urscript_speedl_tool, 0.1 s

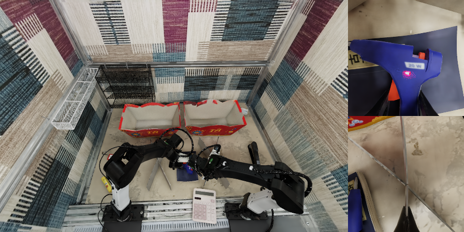R 201 811 324, 29 80 52, 90 -3 -44, 1. L 40 871 344, 49 87 -9, -16 -1 -99, 39. Camera 903, -1 77 64, 100 1 0

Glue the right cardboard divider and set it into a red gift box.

speedl(in_tool([0.059, -0.007, -0.099, 0.15, 0.01, 0.12]), a=5) # right
rq_move(255) # right
speedl(in_tool([0.000, 0.000, 0.000, 0.00, 0.00, 0.00]), a=5) # left
rq_move(255) # left
